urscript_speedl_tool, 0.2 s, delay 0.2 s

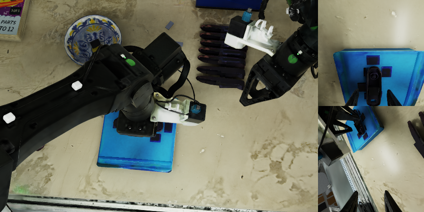R 134 722 253, -56 76 -34, 50 63 59, 39. L -60 799 230, 6 100 0, -13 0 -99, 40. Camera 860, -4 95 31, 100 4 0

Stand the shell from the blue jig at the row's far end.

speedl(in_tool([0.000, 0.000, 0.000, 0.00, 0.00, 0.00]), a=5) # right
rq_move(149) # right
speedl(in_tool([-0.002, 0.001, 0.021, 0.00, 0.00, 0.00]), a=5) # left
rq_move(143) # left
